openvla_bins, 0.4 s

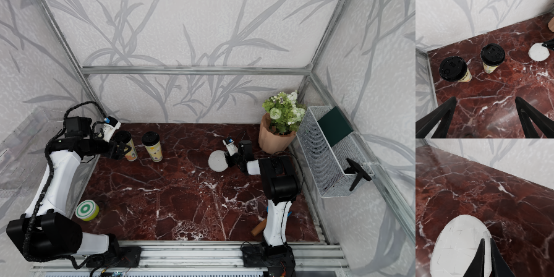R 103 84 1034, -46 -16 87, 82 -45 35, 9. L -371 29 793, 30 -1 96, 91 32 -28, 94. Camera 894, 0 -64 -77

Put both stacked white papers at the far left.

109 108 145 127 129 127 0 128 128 128 128 128 128 254
